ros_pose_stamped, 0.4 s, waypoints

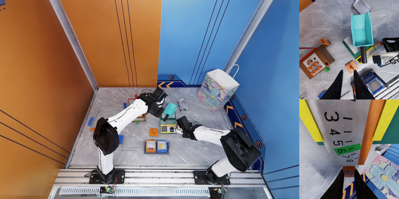R 308 -213 38, 56 -24 -79, 82 2 58, 22. L 345 9 189, 35 -24 -91, -58 -81 -1, 24. Camera -124 54 879, 64 1 -76, 1 -100 0
right_pose: {position: {x: 0.3080, y: -0.2129, z: 0.0377}, orientation: {x: 0.686, y: 0.652, z: 0.130, w: 0.296}}
right_gripper: {position: 0.0216}
left_pose: {position: {x: 0.3453, y: 0.0089, z: 0.1894}, orientation: {x: 0.930, y: -0.300, z: 0.205, w: 0.061}}
left_gripper: {position: 0.0242}

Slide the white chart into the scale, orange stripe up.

right_pose: {position: {x: 0.3073, y: -0.2045, z: 0.0384}, orientation: {x: 0.687, y: 0.647, z: 0.124, w: 0.307}}
right_gripper: {position: 0.0181}
left_pose: {position: {x: 0.3453, y: 0.0090, z: 0.1893}, orientation: {x: 0.930, y: -0.300, z: 0.205, w: 0.061}}
left_gripper: {position: 0.0244}
